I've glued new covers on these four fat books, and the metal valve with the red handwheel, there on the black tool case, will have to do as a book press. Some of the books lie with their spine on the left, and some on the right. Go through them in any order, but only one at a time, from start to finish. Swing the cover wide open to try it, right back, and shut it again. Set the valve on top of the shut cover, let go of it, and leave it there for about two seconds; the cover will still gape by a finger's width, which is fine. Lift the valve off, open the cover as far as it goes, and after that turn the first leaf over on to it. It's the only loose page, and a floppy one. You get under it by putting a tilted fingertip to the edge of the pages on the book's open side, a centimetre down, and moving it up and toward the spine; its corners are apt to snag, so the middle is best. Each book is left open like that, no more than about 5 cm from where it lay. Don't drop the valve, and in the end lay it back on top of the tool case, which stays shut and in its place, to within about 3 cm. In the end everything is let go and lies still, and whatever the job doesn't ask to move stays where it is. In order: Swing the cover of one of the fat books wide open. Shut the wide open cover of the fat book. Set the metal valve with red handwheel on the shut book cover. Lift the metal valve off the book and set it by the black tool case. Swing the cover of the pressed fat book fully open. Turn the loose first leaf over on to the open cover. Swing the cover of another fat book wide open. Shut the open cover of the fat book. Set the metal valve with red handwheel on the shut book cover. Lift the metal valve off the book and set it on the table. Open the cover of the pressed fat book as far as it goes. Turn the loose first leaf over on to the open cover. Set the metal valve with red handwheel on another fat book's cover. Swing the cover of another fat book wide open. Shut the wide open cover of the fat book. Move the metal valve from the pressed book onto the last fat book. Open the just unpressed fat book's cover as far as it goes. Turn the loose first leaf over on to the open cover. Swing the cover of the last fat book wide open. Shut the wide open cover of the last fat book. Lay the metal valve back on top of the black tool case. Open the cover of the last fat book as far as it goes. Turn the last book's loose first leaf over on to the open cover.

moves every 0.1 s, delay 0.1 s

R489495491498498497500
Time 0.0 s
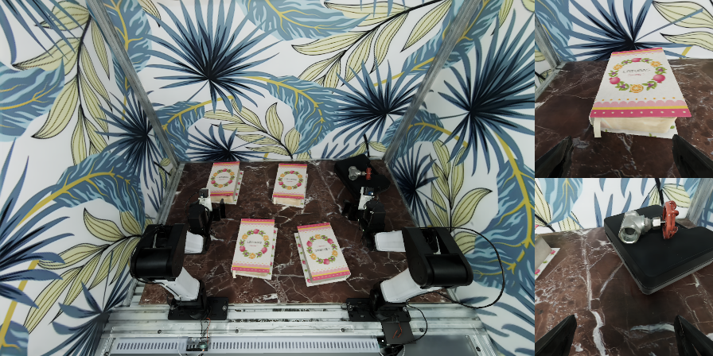C550 R590697384506541591599506491093 L435694387498532595600504501093

R478490483496496495500
R473487478496496493500
R472488475495496491500
R475497471492498490500
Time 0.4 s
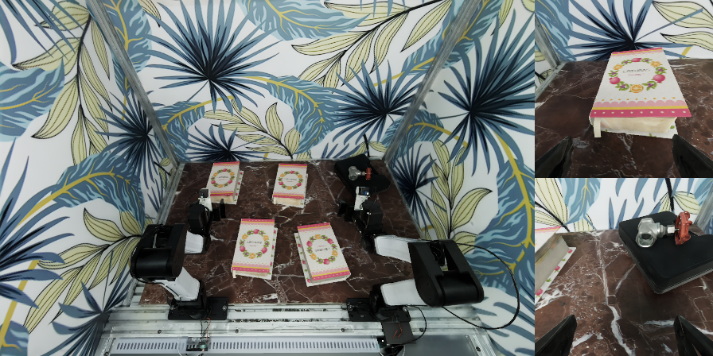C550 R582691380501541591600503497093 L435694387498532595600504501093

R478502471490499489500
R478501470490499488488
R478501470490500488488
R477496472492500488494
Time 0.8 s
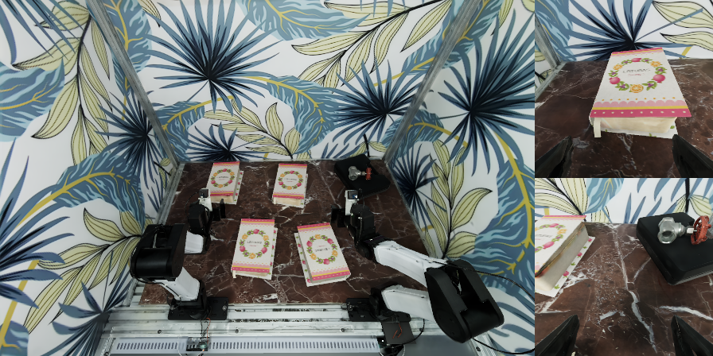C550 R571689372498546589600495505085 L435694387498532595600504501093

R476491474494501488490
R477489475495503488490
R477489475496503488494
R490491482497505491500
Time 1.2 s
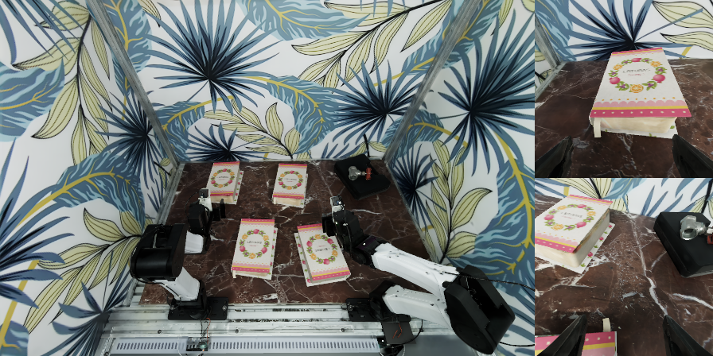C550 R558687363497552586598484513072 L435694387498532595600504501093

R492492482498506491490
R487494480498505490490
R478492477498503489494
R476492476498503488490
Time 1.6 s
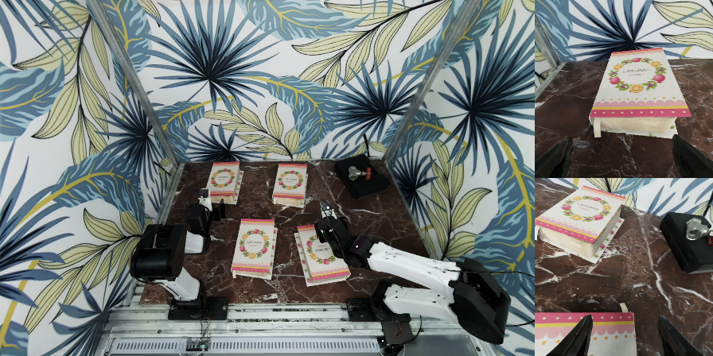C550 R550686356500554584596476516062 L435694387498532595600504501093

R481493475499504487490
R488494479500505488495
R489496477500505487490
R488496476501505485491
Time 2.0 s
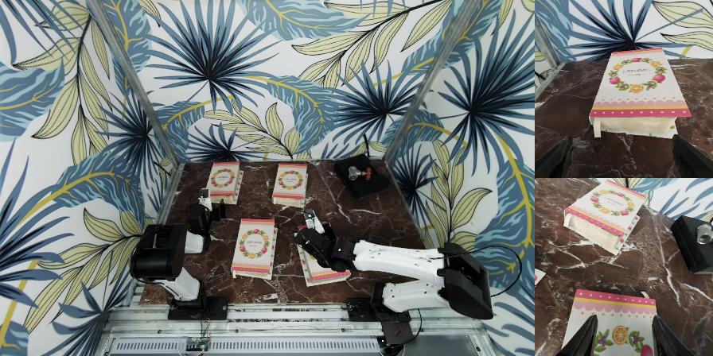C550 R539685348503557582592467520050 L435694387498532595600504501093

R491496480502504488495
R493498478502504486491
R494500475502505484491
R495498481503504487495
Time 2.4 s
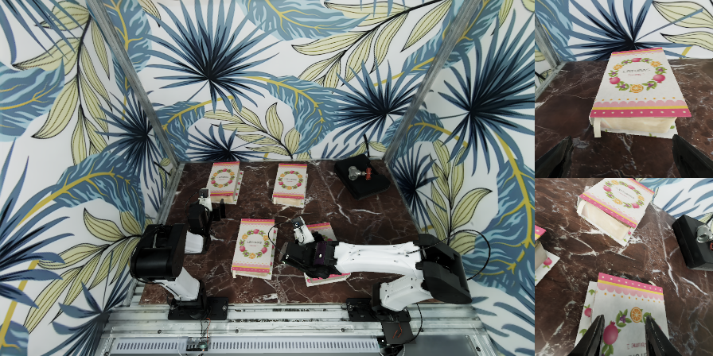C550 R532687340509558581588457522037 L435694387498532595600504501093

R498502477503503485500
R505504477504504484500
R503503479504503484500
R506505480504502485500
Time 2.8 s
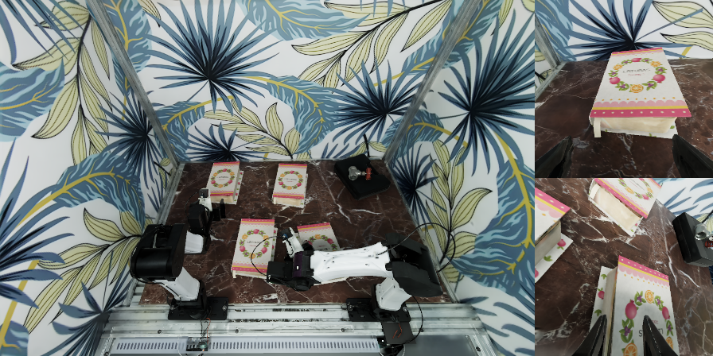C550 R526691332516558580582447522035 L435694387498532595600504501093

R513502486504503487500
R513502488504503488500
R511501490504502489500
R510500491503502490500
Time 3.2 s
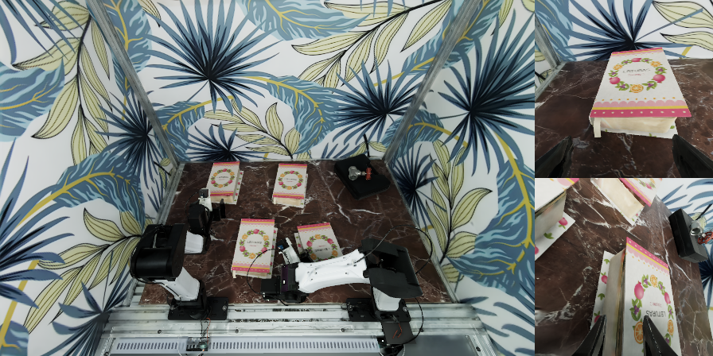C550 R527695326523556580577440520035 L435694387498532595600504501093

R509499492503501491500
R508498493502501491500
R508498493502501491500
R508499493502501490500
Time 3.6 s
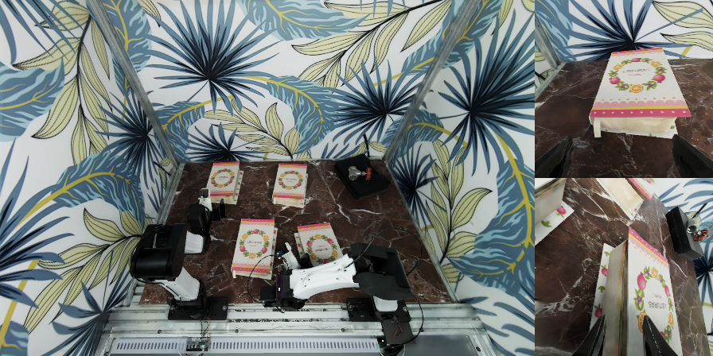C550 R528697324526554580575436518035 L435694387498532595600504501093

R509498494502500490500
R509496495501500491500
R508494498501500493500
R508493499502500493500
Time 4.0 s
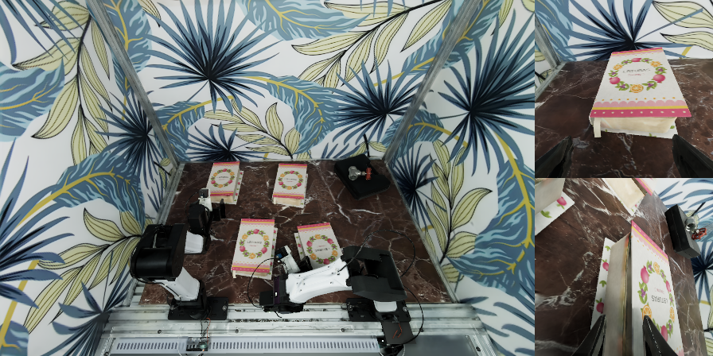C550 R528699322528553580573434518035 L435694387498532595600504501093

R507493500502499493500
R507493500502499493500
R507493500502499493500
R506493500502499494500
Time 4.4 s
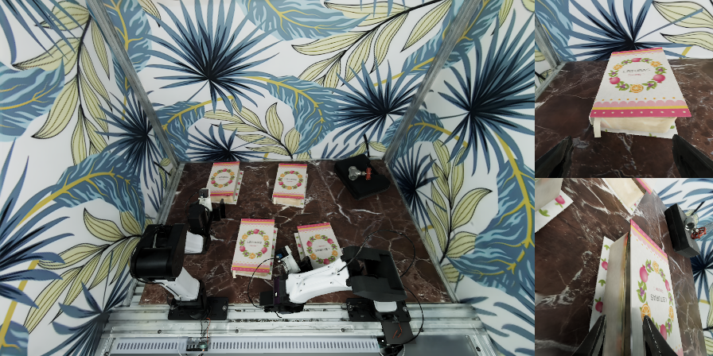C550 R529698322529553580573434517035 L435694387498532595600504501093

R505494500501499495500
R503495501501499496500
R501496501
R500497501
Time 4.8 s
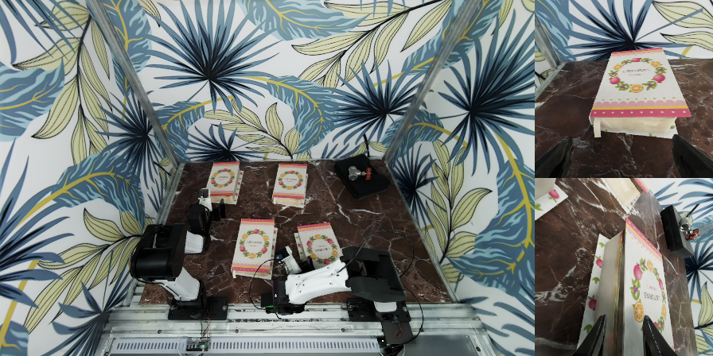C550 R530697321531551580570430517035 L435694387498532595600504501093

hold
hold
hold
hold
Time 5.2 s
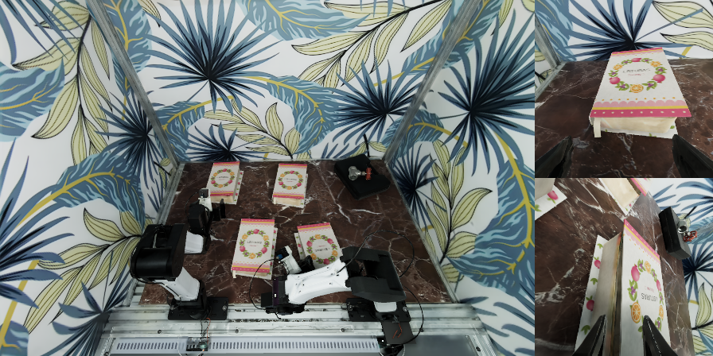C550 R530697322531550581569430517035 L435694387498532595600504501093

hold
R503502504499502499500
R507503508499504498500
R511503512498505497500
R513502513498506496500
R514500513498506495500
R513498511498505495500
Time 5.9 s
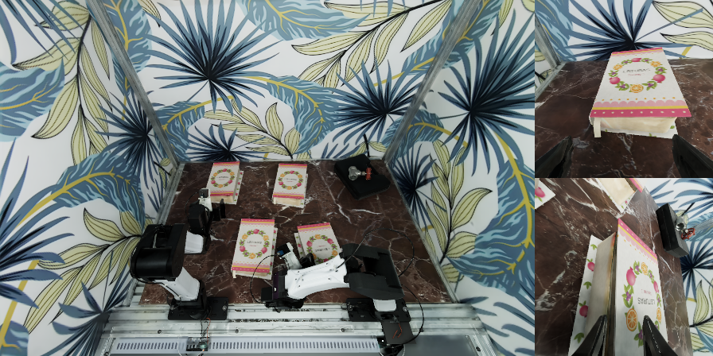C550 R532697325535550579569429514035 L435694387498532595600504501093

R515490509496505497500
R516483508494506499500
R521474506490508505500
R526468504485511511500
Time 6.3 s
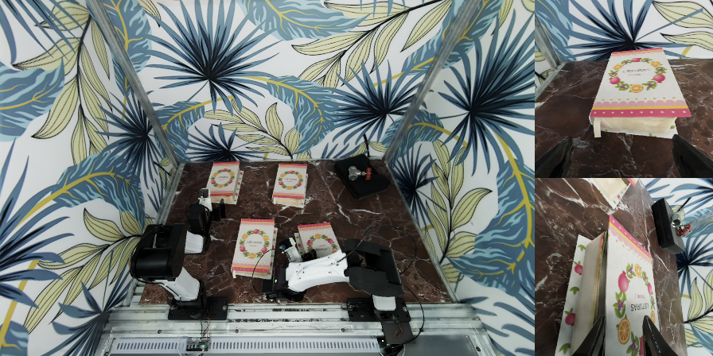C550 R535695328539551577568428513035 L435694387498532595600504501093

R528468502482512514500
R527472499479511515500
R526479497478509515500
R527483497477507515500
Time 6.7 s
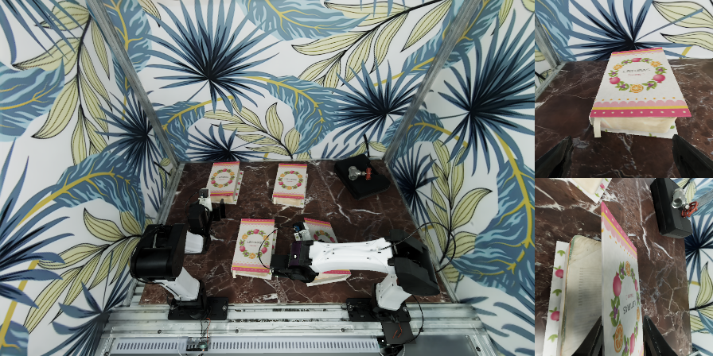C550 R542684330538566564581442511035 L435694387498532595600503501093

R527485497477505516500
R526487496477503517500
R523489496478501518500
R521491496480499519500
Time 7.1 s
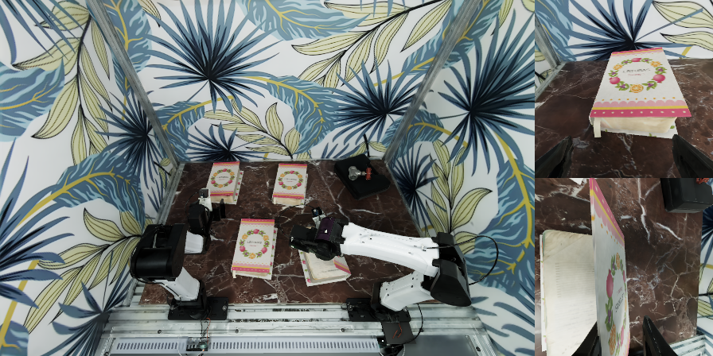C550 R553678332532582547590458512035 L435694387498532595600503501093

R518493497482497519500
R515494498484496519500
R513497499485495519500
R511498500487494519500
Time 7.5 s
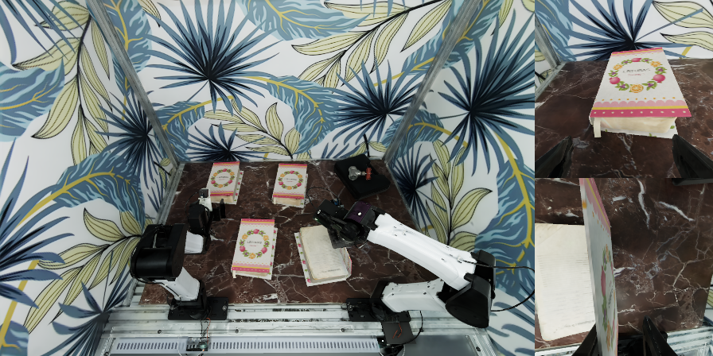C550 R563675332521593531596474512035 L435694387498532595600503501093

R510499501489493520500
R509500502491492521500
R508503504493491521500
R508506505494490521500
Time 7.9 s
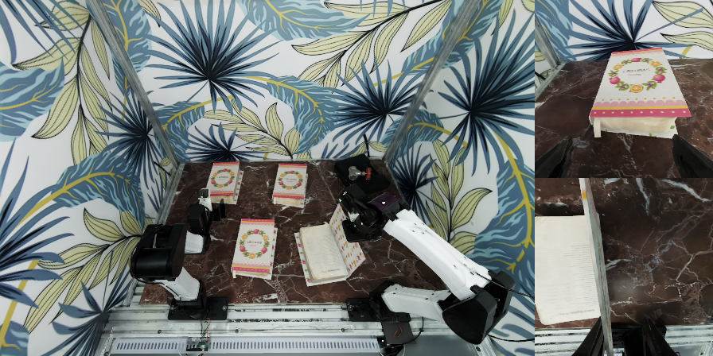C550 R572675333509598518599489511035 L435694387498532595600503501093

R507509505495490522500
R507510506497490522500
R507513508499490523500
R507516510501489524500
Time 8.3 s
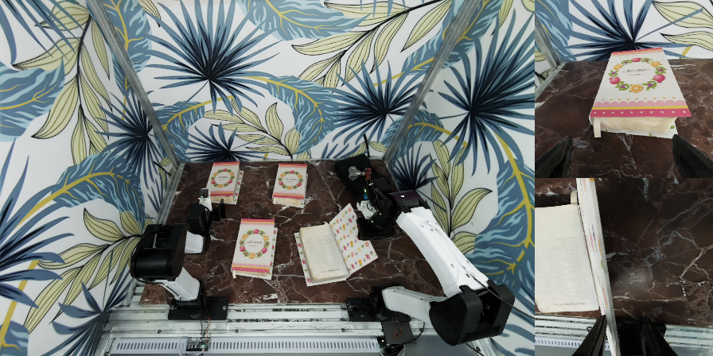C550 R580678333495600508599504510035 L435694387498532595600503501093

R508521513503490525500
R508523515505490527500
R506526516508491527500
R503525516511492526500
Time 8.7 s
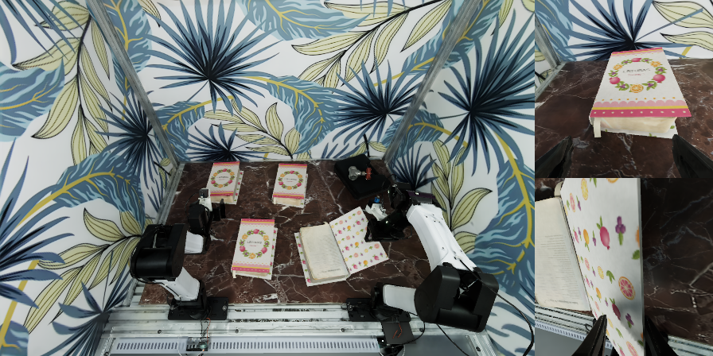C550 R588686334476597502597524508035 L435694387498532595600503501093

R500520516513493523500
R496515516514494520510
R494512516514496517510
R493511514514497514505
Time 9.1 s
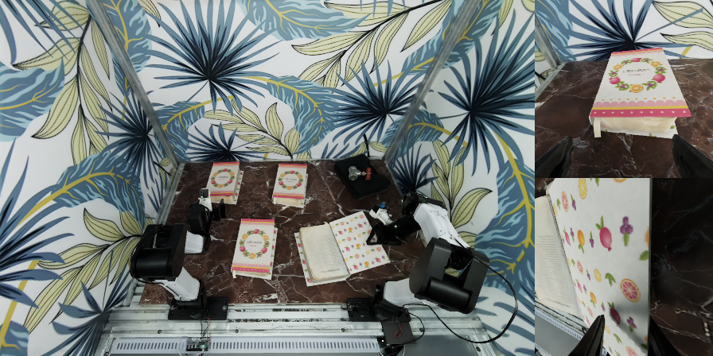C550 R591694334459591502591540510041 L435694387498532595600503501093

R494508514513498512500
R493506513512499512500
R493505513512500512500
R495505512511500511500
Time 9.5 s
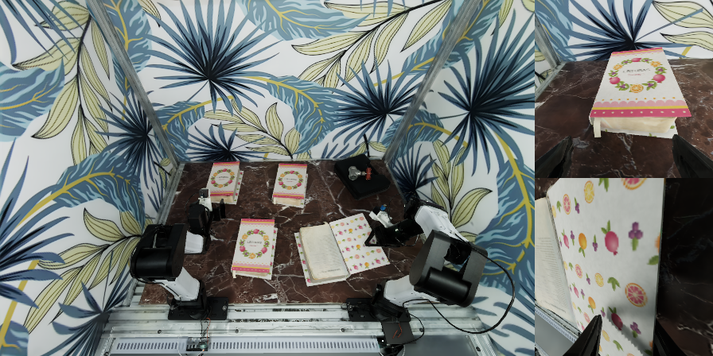C550 R591698335453588505588547512044 L435694387498532595600503501093

R496505511511501510500
R496503511510500509500
R495501511510500507500
R495500510509500506500
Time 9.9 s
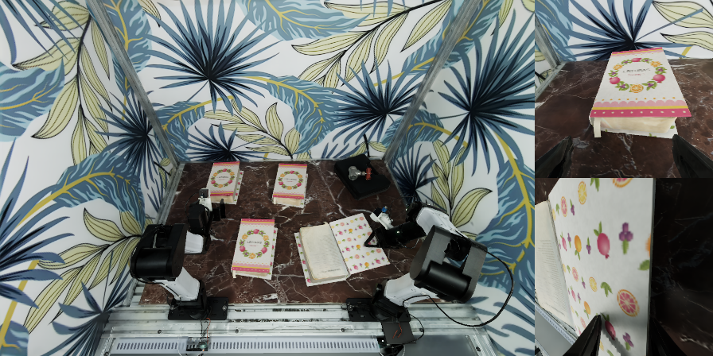C550 R592700335448585507585551512044 L435694387498532595600503501093

R496499510509500505500
R496499510508500504500
R496499509508500504500
R496499509508500504500
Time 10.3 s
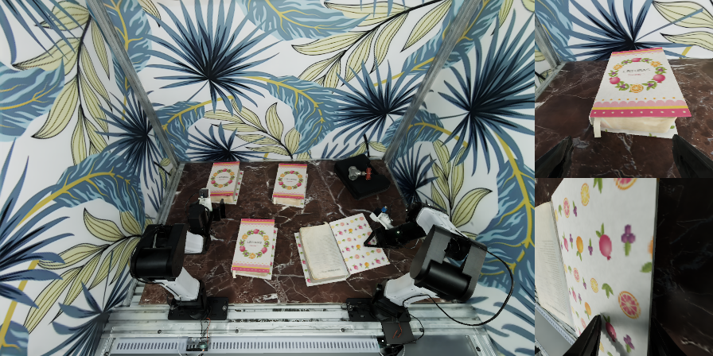C550 R591700336447584508585552513044 L435694387498532595600503501093

R497499509507500504500
R498499507505500503500
R499499505504500501500
R499499502
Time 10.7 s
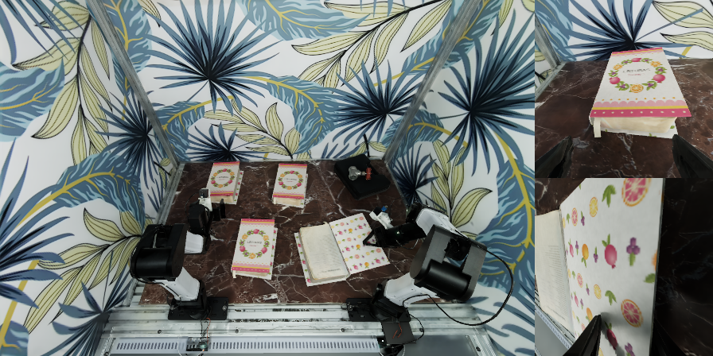C550 R591700338445582512583553517044 L435694387498532595600503501093

hold
hold
hold
hold
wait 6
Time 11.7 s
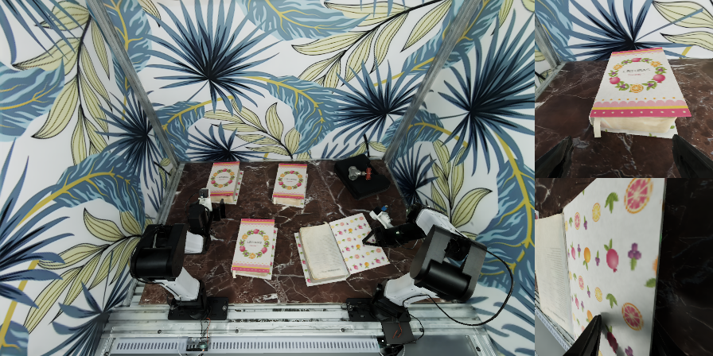C550 R590700338444582514583553517044 L435694387498532595600503501093

hold
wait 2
R497487498497499493500
R493473497495497486500
R488463497495497480500
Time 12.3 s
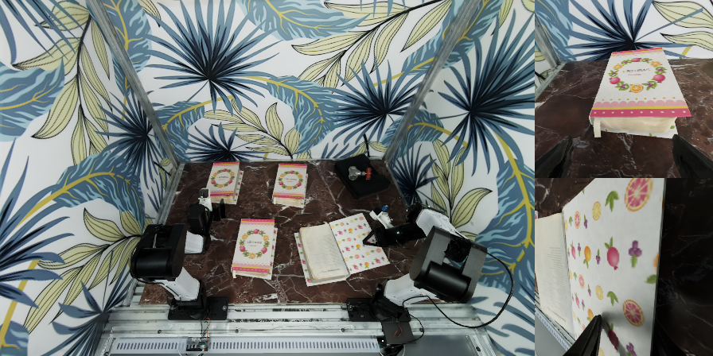C550 R590699338447584513584551517044 L435694387498532595600503501093

R486459498496498478500
R483464494496502479500
R483468492496504479500
R483473493498506480500
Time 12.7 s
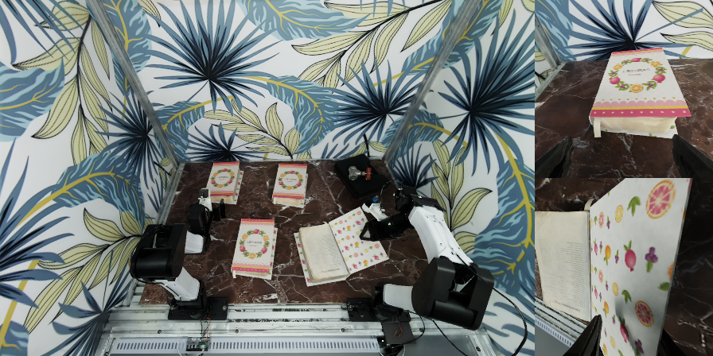C550 R584686337465593510592532525044 L435694387498532595600503501093

R483476494500508480500
R485480495502509481500
R485482498504509482500
R486484500507510483500
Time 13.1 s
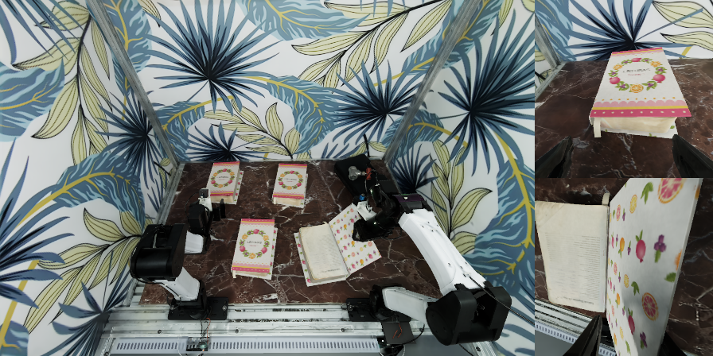C550 R575679334482598510595515526044 L435694387498532595600503501093

R485486503509509483500
R484488504511509484500
R483488506512509485500
R482491508514509485500
